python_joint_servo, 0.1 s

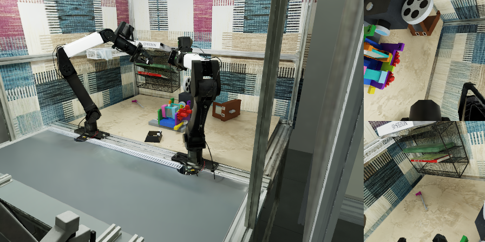R joints 42 64 66 -11 -3 24, 292 -44 372, 70 69 -18, 58 -69 -43, 28. L joints -33 68 89 -55 13 -72, 259 95 369, 55 -63 -54, 23 -51 83, 25. Camera -864 -705 576, 82 44 -37, 47 -88 0
right.servo_j([0.730, 1.120, 1.146, -0.187, -0.053, 0.416])
right.gripper.move(0.028)
left.servo_j([-0.582, 1.182, 1.559, -0.955, 0.230, -1.250])
left.gripper.move(0.025)

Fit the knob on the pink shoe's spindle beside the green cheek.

left.servo_j([-0.619, 1.287, 1.629, -0.794, 0.216, -1.315])
left.gripper.move(0.011)
